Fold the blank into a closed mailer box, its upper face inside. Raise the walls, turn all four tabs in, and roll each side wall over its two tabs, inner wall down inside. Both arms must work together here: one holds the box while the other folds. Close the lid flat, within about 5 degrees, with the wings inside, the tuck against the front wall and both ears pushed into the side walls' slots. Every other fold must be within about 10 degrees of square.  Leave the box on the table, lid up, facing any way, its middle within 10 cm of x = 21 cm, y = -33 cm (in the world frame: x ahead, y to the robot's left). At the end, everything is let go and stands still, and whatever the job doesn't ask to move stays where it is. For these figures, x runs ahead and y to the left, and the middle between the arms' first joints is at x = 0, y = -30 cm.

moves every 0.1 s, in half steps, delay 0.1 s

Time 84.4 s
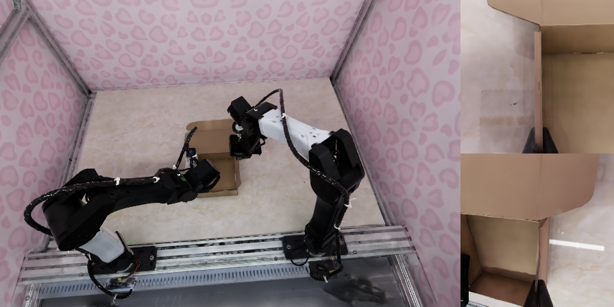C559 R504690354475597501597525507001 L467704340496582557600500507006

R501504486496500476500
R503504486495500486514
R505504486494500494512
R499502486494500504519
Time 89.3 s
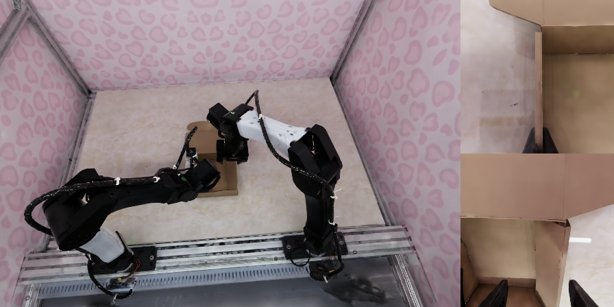C559 R498694352490599499599510506056 L467704341495582557600501507006

R512508501501500484500
R506506504501500490500
R502506506503498492500
R500508506503498492500
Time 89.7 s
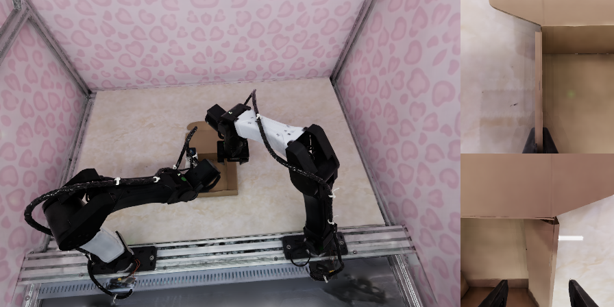C559 R500694351497600499600503506056 L467704341495582557600501507006

R500506504502498494500
R498504502
hold
hold
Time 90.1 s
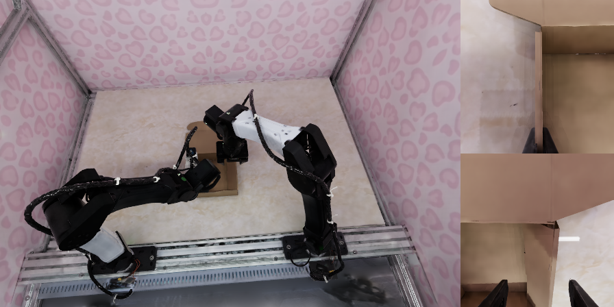C559 R500695352499600500600501506056 L467704341495582557600501507006

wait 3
R502522498
R502536500
R504542498
R504546498
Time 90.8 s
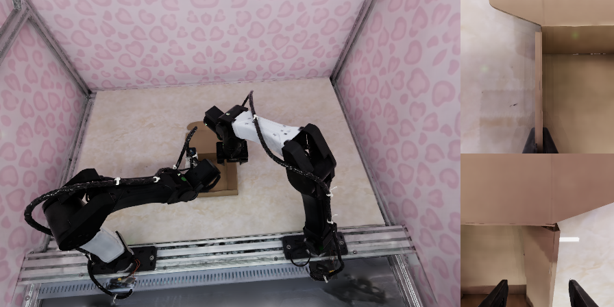C559 R500696352500600500600500507056 L467704341495582557600501507006

R502542500
R500536502
R500528502
R506522502500500502486
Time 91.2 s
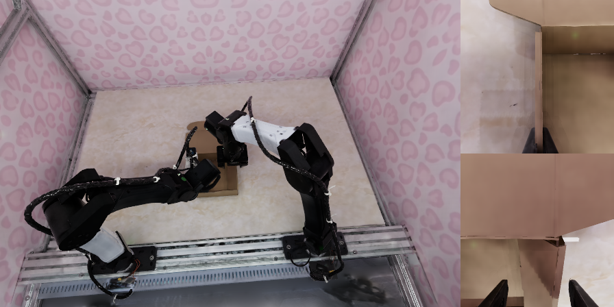C559 R500702352500600500600500507056 L467704341495582557600501507006

R510516501500500502486
R516514499498500500479
R518510501498500500486
R516506501500500502481
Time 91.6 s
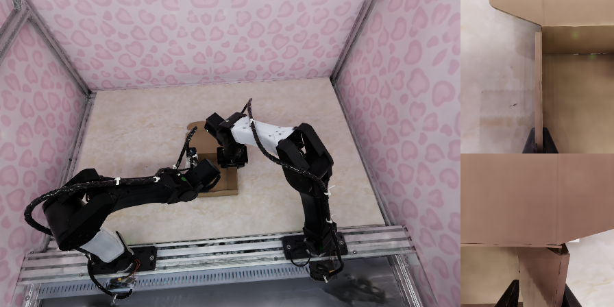C559 R500704352500600500600500507033 L467704341496582557600501507006

R518506501500500502487
R516504501500498502486
R510500501500498504492
R508498503500498506495
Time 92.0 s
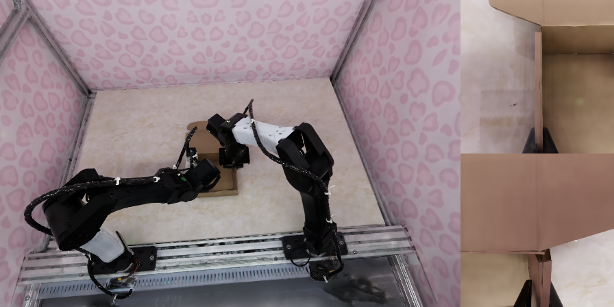C559 R503705352503600499600497506011 L467704341496582557600501507006

R504496500502498506500
R502496500502498506500
R502496500502498506500
R502496500502498506500
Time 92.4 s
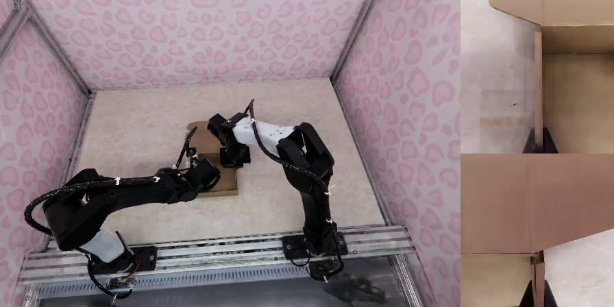C559 R503705352503600499600497506007 L467704341496582557600501507006

R502496500502498506500
R500496500502498506500
R500496500
R500496500
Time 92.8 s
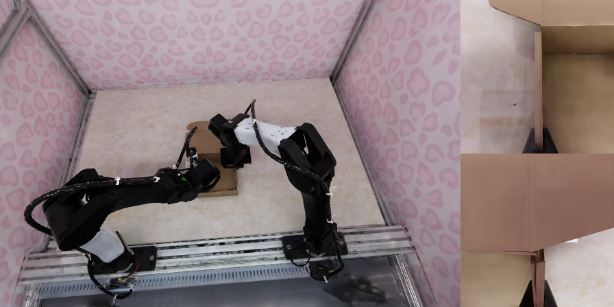C559 R503705352501600500600499507006 L467704341496582557600501507006

hold
R500496500
R500496500
hold
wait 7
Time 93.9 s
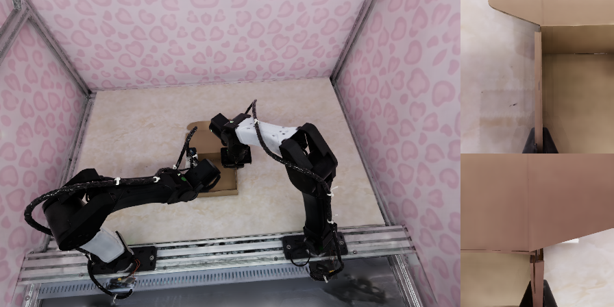C559 R503705352500600500600500507006 L467704341496582557600501507006

R500500500500500500507 L500500500500500500507
R500500502500500500507 L500500500500500500507
L500500500500500500505
hold
hold
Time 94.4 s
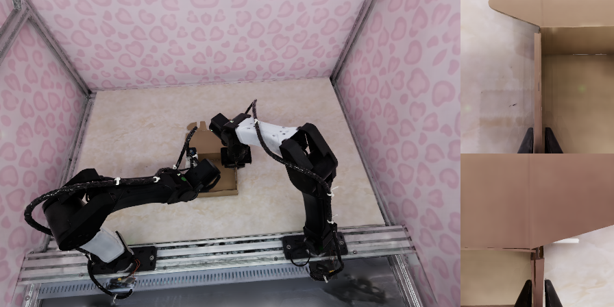C559 R503705352500600500600500507013 L468704341496582557600500507011

hold
R500500500500500500510 L498500498498500500510
R500500500500500500510 L498500498498500500510
R500500500500500500505 L500500498500500500505
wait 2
